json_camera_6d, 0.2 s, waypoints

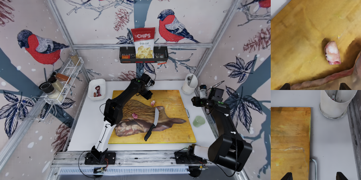R 457 75 821, 1 -7 100, 100 0 -1, 53. L 99 47 923, 37 38 85, 68 51 -52, 60. Camera 876, -1 -65 -76
{"right": {"position": [0.457, 0.075, 0.821], "rotation": [-0.003, -0.998, -0.069, 1.000, -0.003, -0.006], "gripper": 0.053}, "left": {"position": [0.099, 0.047, 0.923], "rotation": [0.631, -0.772, 0.070, 0.683, 0.511, -0.523], "gripper": 0.060}}

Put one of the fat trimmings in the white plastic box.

{"right": {"position": [0.458, 0.075, 0.821], "rotation": [-0.003, -0.998, -0.068, 1.000, -0.002, -0.005], "gripper": 0.053}, "left": {"position": [0.130, 0.062, 0.936], "rotation": [0.677, -0.735, 0.046, 0.619, 0.535, -0.575], "gripper": 0.061}}
